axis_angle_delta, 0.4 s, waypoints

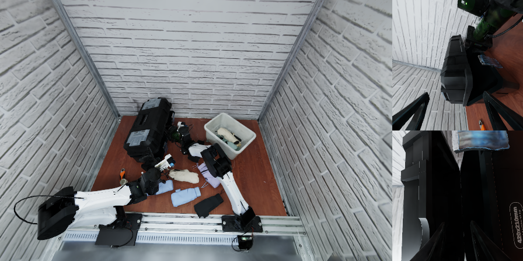R 512 144 135, 59 81 -8, -5 -7 -100, 45. L 275 161 211, 98 19 -11, -5 -33 -94, 94. Camera -120 -50 915, 63 -1 -78, 2 -100 3

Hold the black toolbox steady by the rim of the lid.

right position: -0.2 0.0 -1.7; rotation: -0.58 0.80 0.16 2.5; gripper: 4.6
left position: 3.5 0.8 -0.3; rotation: -0.30 0.40 -0.86 0.5; gripper: 9.4
